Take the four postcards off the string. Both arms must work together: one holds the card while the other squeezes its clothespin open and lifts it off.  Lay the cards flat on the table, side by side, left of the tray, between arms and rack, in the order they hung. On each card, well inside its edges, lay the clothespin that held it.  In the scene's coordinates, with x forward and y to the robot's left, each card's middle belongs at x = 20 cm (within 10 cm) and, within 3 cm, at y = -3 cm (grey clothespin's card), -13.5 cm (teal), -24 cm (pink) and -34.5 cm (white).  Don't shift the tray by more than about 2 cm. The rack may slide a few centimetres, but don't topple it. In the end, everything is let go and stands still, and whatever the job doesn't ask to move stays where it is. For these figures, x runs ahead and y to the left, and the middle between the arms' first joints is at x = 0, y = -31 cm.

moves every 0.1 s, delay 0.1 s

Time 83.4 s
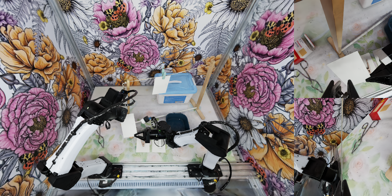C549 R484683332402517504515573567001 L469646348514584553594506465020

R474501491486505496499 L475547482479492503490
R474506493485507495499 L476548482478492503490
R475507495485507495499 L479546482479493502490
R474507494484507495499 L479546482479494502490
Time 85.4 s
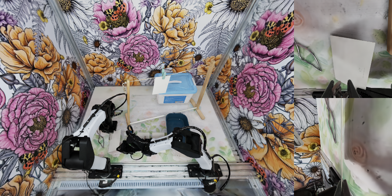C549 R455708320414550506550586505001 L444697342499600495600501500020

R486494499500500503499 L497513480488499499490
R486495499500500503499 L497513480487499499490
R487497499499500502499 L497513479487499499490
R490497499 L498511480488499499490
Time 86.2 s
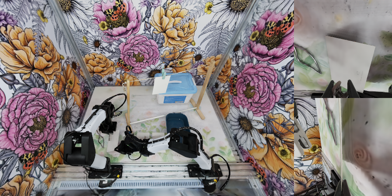C549 R452709320413549506549587502001 L443700342499600491600501501020

R494496498 L500505479490500498490
R495497498 L500504481491500499490
R497497499 L501502485492500499490
R498497500 L501500490495500500490
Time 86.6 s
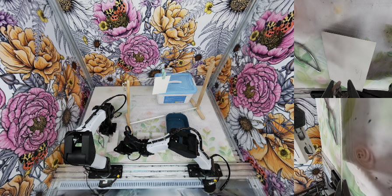C549 R451709319413549506549587502001 L443701339500599485600500501020

R499497501 L500499494
R499497501 L500499497
R499497501
R499497500
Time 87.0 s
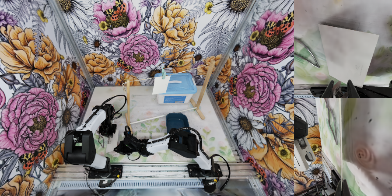C549 R450709319413549506549587502001 L443701337500598482600500501020

R499497501
R499498500
R500498500
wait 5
R500499500501500501529
R500498500501500501529
R500499500500500501520
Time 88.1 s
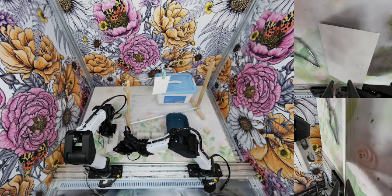C549 R450708320413548506549587503029 L443701337500598482600500501020

hold
hold
hold
R511504500 L502510501
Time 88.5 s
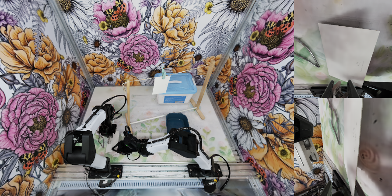C549 R450708320412548506548588503030 L443701337500598482600500501020

R521508500 L503519501
R520507500 L503518501
R517492500 L504519504
R513478503501500503500 L504519506
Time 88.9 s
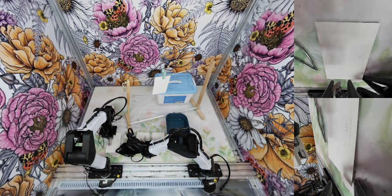C549 R456714318414551505551586502030 L444706336500598482600500502020

R515477504501500503500 L504521504
R510479505501500503500 L504517503
R508481505501500503500 L504514504
R508484504 L503513504
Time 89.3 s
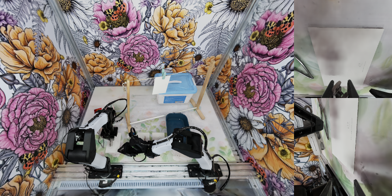C549 R459710318414550506550587503030 L444710336500599483600500502020

R509485503 L503514503
R509483504 L503514502
R508482505 L504513502
R509483505 L504513502
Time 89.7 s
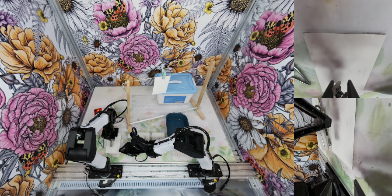C549 R462709318414550506550586503030 L445713336500599483600501502020

R507484504 L503511501
R505487504 L502509501
R502488503 L502506501
R502490503 L502505501
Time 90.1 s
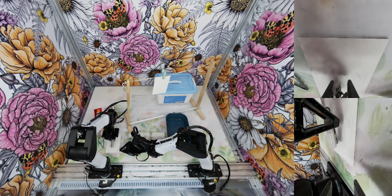C549 R463708318413549506550587503030 L445715337500599484600501502020

R502490504 L502504500
R502490504 L502504499
R502491503 L502503499
R502495502 L502502500
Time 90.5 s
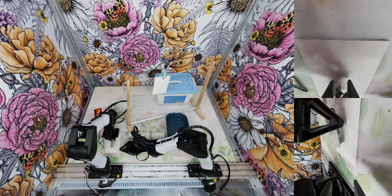C549 R463705319412548506548588503030 L445716337500598483600501502020

hold
R502504499
R501504500
R501503500
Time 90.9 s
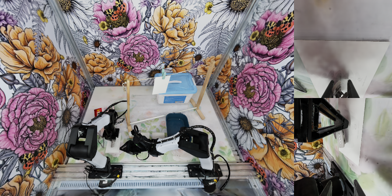C549 R463705319412548506548588503030 L445716337500598483600501502020

R500502500
hold
hold
hold
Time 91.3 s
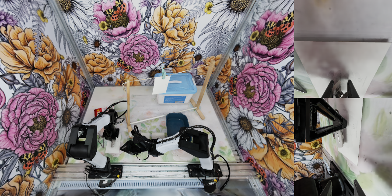C549 R464705319413548506548587503030 L445716337500598482600501502020

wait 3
R506493503501500500500 L500500500500500499540
R512484506502500501500 L500500500500500499540
R523475515507498502500 L500486501500501500537
R529468522512497503500 L499471502501501501512
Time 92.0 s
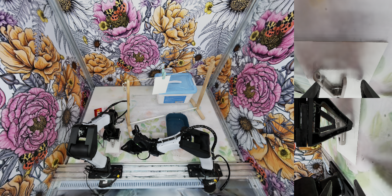C549 R467703321413548507549587505030 L446716337501598482600499502064

R528471524515496503500 L502457504503502500506
R525479521515495503500 L504448505507504499500
R523486516514494502500 L506446502507505498500
R515493507510494501500 L503461497504504499500
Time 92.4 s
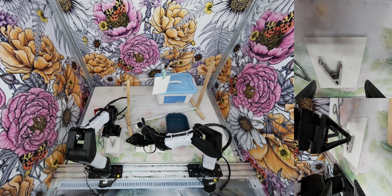C549 R476695330411544511546587517030 L448704340502599489600498500070

R514489509511495502500 L506463496505506498500
R515484510512494503500 L509461495507508497500
R519482514513495504500 L512454499511510496500
R521479518515495505500 L515449501515511495500
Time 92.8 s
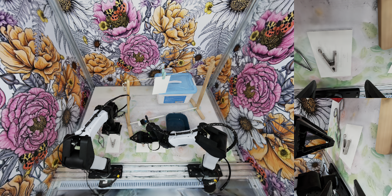C549 R481692335411543513545585527030 L451694340505600495600495494070

R522479518516494505500 L515450499515512495500
R518481514514494505500 L513458497512511496500
R519479514515494505500 L513458498513511495500
R520478514516493505500 L514457498515511495500
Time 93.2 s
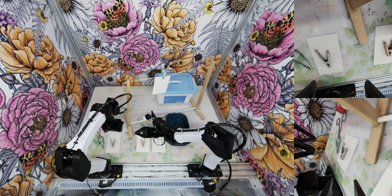C549 R489688342409539516542582538030 L457681341511599507598491483070

R518480512515494505500 L513460499514511495500
R519479513516494505500 L515456500516511495500
R519480512516493505500 L516455501517511495500
R517482510515494504500 L514459501516510495500
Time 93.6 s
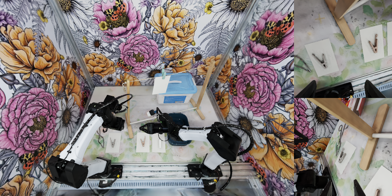C549 R496684348408534518538578550030 L462670341517597518595488472070

R519481511516494505500 L515457503517510494500
R519480510517493505500 L516456504517510494500
R518482510515494505500 L516459505516510495500
R519480510516494505500 L518457507518510495500
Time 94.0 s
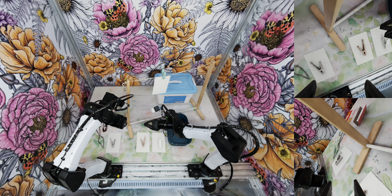C549 R503679354406529520535571561030 L468660342525592529591487462070

R519480509516493505500 L519456509519510494500
R518482508515494504500 L518456510519510494500
R518481508516494504500 L520454514520510493500
R519481507516494504500 L523453516521510493500
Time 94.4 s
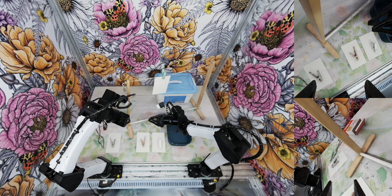C549 R510675359405524521532564570030 L474650343533587537587487452070

R519481506516494504500 L525454518520509493500
R519481507516494504500 L527454520521509493500
R519482506516494503500 L528454521521509493500
R519482506516494503500 L528453521522508493500
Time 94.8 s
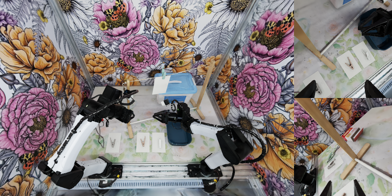C549 R517671364404519522529554579030 L482640347542580544581489442070

R519479507516494503500 L529451522523508493500
R519477507517494504500 L529450523524507493500
R518475507517494504500 L528449524524506493500
R518472508518494504500 L529449525525505493500
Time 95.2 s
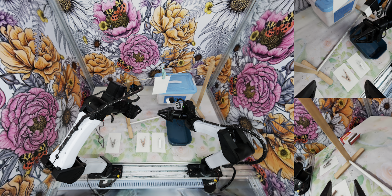C549 R525668368404514522526545585030 L493631351551570549574493433070

R518470509518494504500 L529448525525505493500
R519470509518494503500 L529448524525505492500
R520471509518494503500 L529447526526504492500
R520473509518494502500 L530447526527504491500
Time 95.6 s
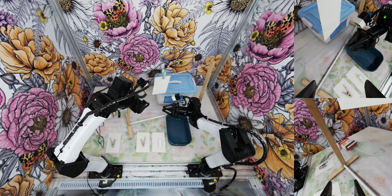C549 R532662372403509522524533592030 L503623356559560554568499427070

R519475509517494502500 L529447525526503491500
R522472512518494501500 L532444531529504489500
R525469515519494501500 L536439536531505488500
R517472514515494501500 L528444537528503489500
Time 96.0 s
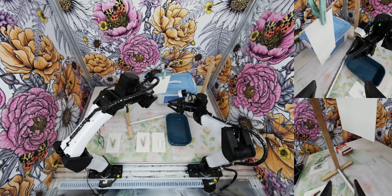C549 R541653377402503521521516596030 L514616363566547559563508423070

R507477509510495500500 L519449533524502490500
R498484504505495500500 L508455525520501492500
R497488504502496500500 L503457519517501492500
R497492505499497500500 L499460517516500493500
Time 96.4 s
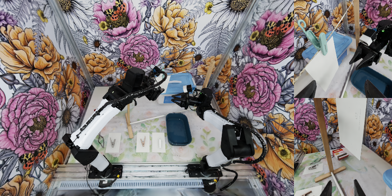C549 R543645379402500519519505598030 L521610371570537561561514422070

R497495505 L498464516514500494500
R497497505498498500500 L498468514513500495500
R497497505 L498469514512500495500
R497497506 L498470513512499495500
